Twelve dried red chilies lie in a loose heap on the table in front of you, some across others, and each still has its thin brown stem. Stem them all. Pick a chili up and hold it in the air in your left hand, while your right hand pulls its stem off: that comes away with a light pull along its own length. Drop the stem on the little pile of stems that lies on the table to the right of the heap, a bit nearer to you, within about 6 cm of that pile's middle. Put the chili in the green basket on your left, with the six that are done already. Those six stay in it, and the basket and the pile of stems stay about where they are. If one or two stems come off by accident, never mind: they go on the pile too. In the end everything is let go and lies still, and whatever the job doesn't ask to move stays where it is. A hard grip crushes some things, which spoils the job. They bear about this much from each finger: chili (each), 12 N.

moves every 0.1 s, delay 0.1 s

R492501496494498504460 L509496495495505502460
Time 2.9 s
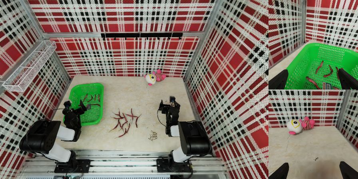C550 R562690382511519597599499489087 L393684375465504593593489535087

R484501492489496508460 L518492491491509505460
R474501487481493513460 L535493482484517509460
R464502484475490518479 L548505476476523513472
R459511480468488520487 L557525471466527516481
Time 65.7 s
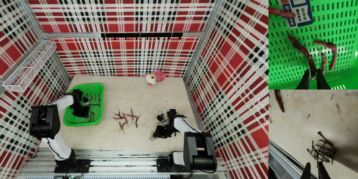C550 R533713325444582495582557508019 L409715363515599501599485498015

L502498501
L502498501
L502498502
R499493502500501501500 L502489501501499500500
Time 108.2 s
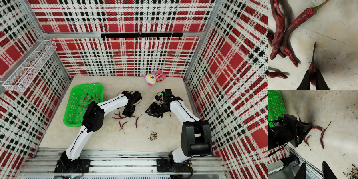C550 R521690356431571512570570488026 L490719367499600501541499591008

L497450497507524486500
L495446496510532481500
R489499501500502502500 L496449496512538476500
R478497501500503504500 L498454502514540473500
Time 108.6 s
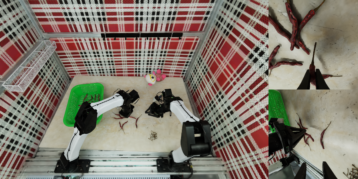C550 R521690356431571512570570487026 L488710362508600503560493580008

R459495503499506508500 L496462500515541473500
R446495502498508511500 L496465497515543472500
R438492505497511514500 L496467494516544472500
R436487509498513516500 L496466493517545470500
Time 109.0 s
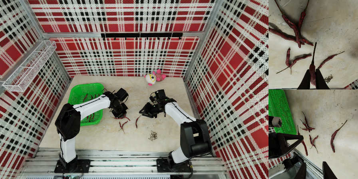C550 R508690355427567512566574485026 L481702358531595503581472552008

R443485514500514515500 L495468490517545470500
R451486515500514514500 L494469487517545470500
R464491515500513511500 L495470488516542472500
R472495513499511508500 L496471488515538474500
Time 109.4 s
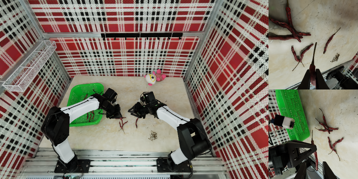C550 R490687356420557516554582480026 L476698353552585495585449515008

R484499510499509505500 L501474492512527480500
R492500507500506503500 L503478494509517485500
R498500505500505502500 L505481497506510490500
R500502503501504501500 L504482500504505492500
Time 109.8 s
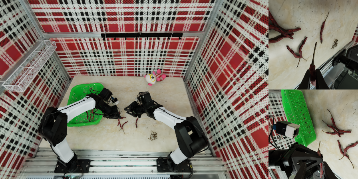C550 R484685359418553520548584476026 L475696350562577487577437491008

R500503502 L503483503503503493500
R500504501 L502483503503502494500
R500503500 L502485504503501495500
L502487504503500496500
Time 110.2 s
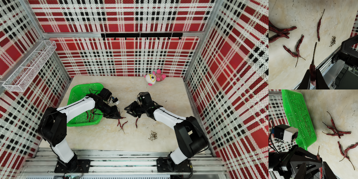C550 R485686359418553523547584474026 L475694350565575486573433487008

L502491504
L502495504
L501498504
L501500503
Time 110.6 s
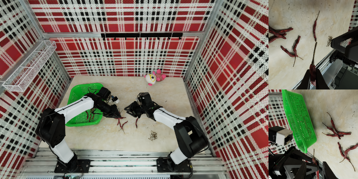C550 R484686360418553524547584474026 L475692350567573487572432485008

hold
hold
hold
hold
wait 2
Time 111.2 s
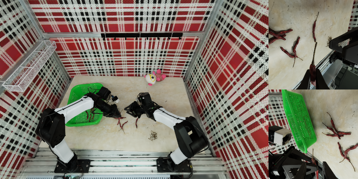C550 R484686360418553524547584474026 L476691351567573487571432485008

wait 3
R493501500497499500500
R487504500493499500500
R482506501493498500500
R480508504494497499500
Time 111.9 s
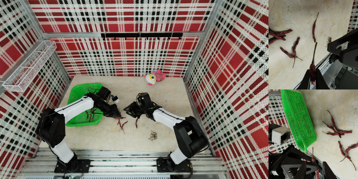C550 R482687358418553521547584473026 L476691351567573488571432485008

R483509505495498499500
R486508505496498499500
R489507505497499500500
R490506506497499500500
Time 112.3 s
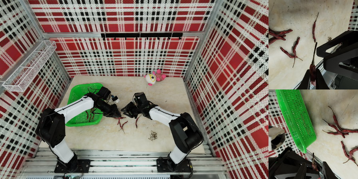C550 R478689359418555517549582472026 L476691351567573488571432485008

R490505506
R489504507498499500500
R491502506
R493501506
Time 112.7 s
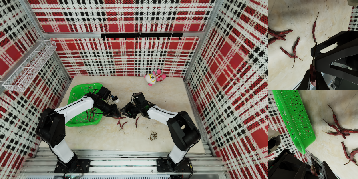C550 R476691359418556516550582471026 L476691351567573488571432485008

R496501506
R496501506
R496502506
R497502504
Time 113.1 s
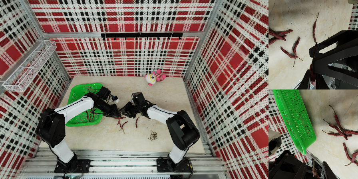C550 R476691360418555516550582471026 L476691351567573488572432485008

R499502501
hold
hold
hold
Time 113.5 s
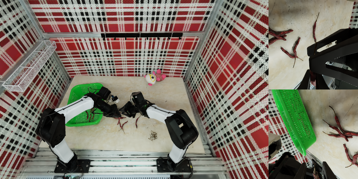C550 R475691360418556515550581470026 L476692351567573488572432485008

hold
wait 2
R500500501500500500479
R500500501500500500479
R500500500500500500490
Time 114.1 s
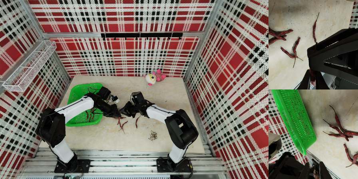C550 R475691360418556514550581470002 L476692351567573488572432485008

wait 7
R501499502
R501499503
R502499505
R502499506
R503499509
R505500512
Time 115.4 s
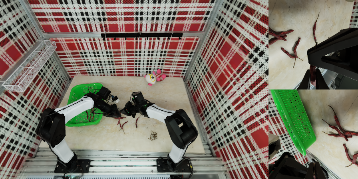C550 R475691360418556514550581469002 L476692351567573488572432485008

R512496509
R519492505 L499500497
R532490497503499497500 L488497499498499504500
R542487487503496496500 L478493503499499506500
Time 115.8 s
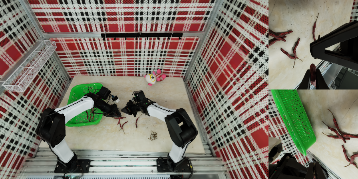C550 R478691363418556514549581469002 L476692351567573488572432485008

R551493471504491492500 L459488509501497510500
R558506457504487489500 L446484515504496513500
R561523446502484485500 L429486516504496517500
R562532440501482483500 L419487515505497520500
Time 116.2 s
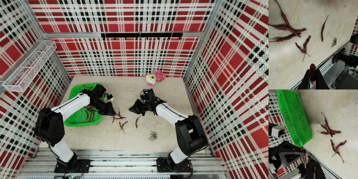C550 R493686359421559515555580477002 L464690355561579490578438491008

R562533438501481483500 L412489514505497522500
R562532437502480483500 L409493512504498524500
R559532438502480484500 L409497510503499525500
R556533440502480484500 L409500511502499525500
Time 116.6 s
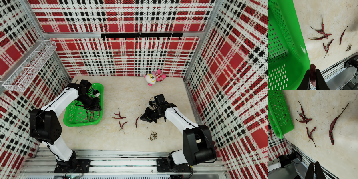C550 R512694345429570507569571488002 L437687362545589498589455496008

R548536445501482485500 L415518511501499525500
R541538450500483486500 L421534510500499525500
R531537458500485489500 L442549506500501519500
R524535466500487491500 L460559505501502514500
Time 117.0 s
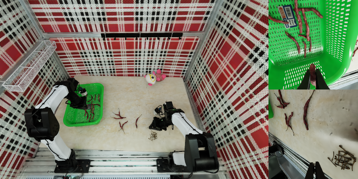C550 R526703334438578502578562500002 L412692366525597501597475500008

R517528474499491494500 L477557506502502509500
R512524480499493496500 L485550510504502506500
R507517485498496497500 L489536513506502504500
R505512487497497498500 L491527512506501503500
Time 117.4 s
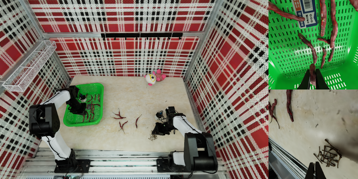C550 R531710329442581499581558507002 L406710365518598497598482500008

R503508487497498498500 L492515510505501503500
R503507487496498499500 L494508507503500502500
R503507486495499499500 L494504505
R503507485495499499500 L495504502
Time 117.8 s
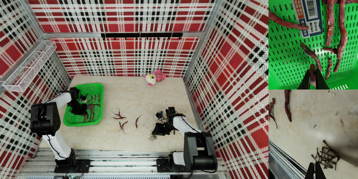C550 R531711329442582500581557510002 L405714367517599501599483498008

R502506487495499499500 L495503501
R501503490496499499500 L495503501
R501501494497500499500 L496503500
R500500496 L497502500
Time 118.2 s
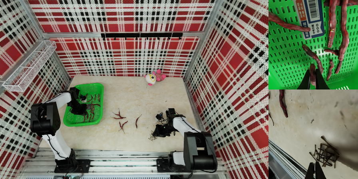C550 R532713326443582497582557508002 L404715368516599502599484499008

R500500498 L499501499
hold
hold
hold
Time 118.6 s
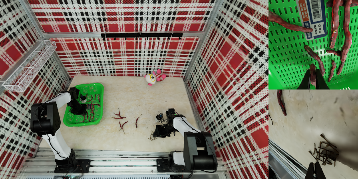C550 R532713325443582496582557508002 L404715367516599502599484498008

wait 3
R500500500500500500525 L500500500500500500512
R500500500500500500525 L500500500500500500512
R500500500500500500515 L500500500500500500507
hold
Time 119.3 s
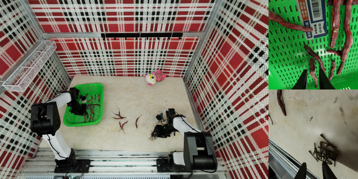C550 R532713325443582496582557507026 L404715367516599502599484498019

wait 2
R500495501500501501500 L501489500501502500500
R500491501 L502478500501503501500
R500484503500503502500 L504459500501505501500
R500477507502504503500 L505440502503507502500
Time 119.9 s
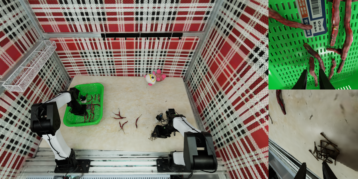C550 R532713324443582494582557506026 L404714366516599500599484498019

R500470515503505504500 L520426502505509502500
R499467519503506506500 L537421496504511503500
R499466524502507507500 L561441490502512502500
R499467528501507508500 L574462485500511502500
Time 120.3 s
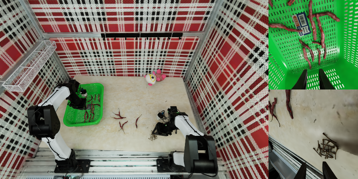C550 R533706328442582499581558503026 L410696370513599504598487487019

R499470533500508508500 L580483483499508502500
R499474536500508509500 L580491487501506503500
R499477535500507508500 L579492494503504503500
R499479535501507508500 L580495498504504503500
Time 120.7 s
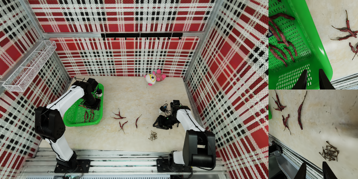C550 R534699338438579503578562497026 L437691364512599501595489471019

R499480533501507508500 L580500500503504502500
R499482531502506507500 L579501499503504503500
R499483529502506507500 L579501499504504502500
R499484527502505506500 L580500498504504502500
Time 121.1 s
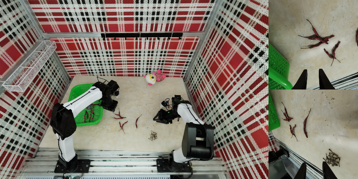C550 R535695346435576507575565491026 L465692363510600502591492460019

R499485525502505506500 L576508496503504503500
R499486523502504506500 L572516495503504503500
R499487520502503505500 L557526494502504504500
R499488518503503504500 L546532495501503504500
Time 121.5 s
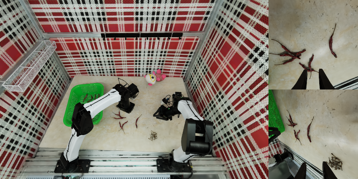C550 R535693352433573510572568488026 L494698361508600505587495451019

R499490513503502504500 L533530497501501503500
R499491510503501503500 L527528500
R499492509503501503500 L519520501502498500500
R499492509503500503500 L518513503503498498500
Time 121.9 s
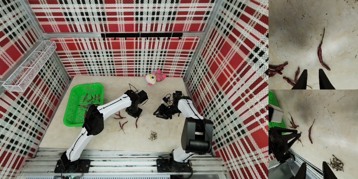C550 R535692353432573510572568486026 L501709359504600502586498449019

R499492509503500503500 L515505502504498498500
R499492509503500503500 L513499502504499498500
R499494507503500502500 L510498502503499498500
R499496504 L508498502
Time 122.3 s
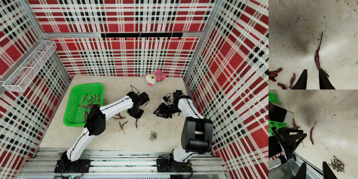C550 R535691355431572511571570487026 L503711359504600503586498449019

R499499502 L507498502
R499499502 L507498501
L506498501
L504499500
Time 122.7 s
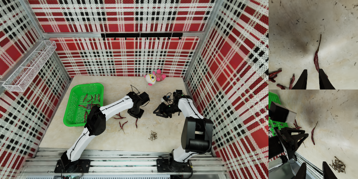C550 R535690355431571512570570487026 L504711360505600505587498450019

L502500500
hold
hold
hold
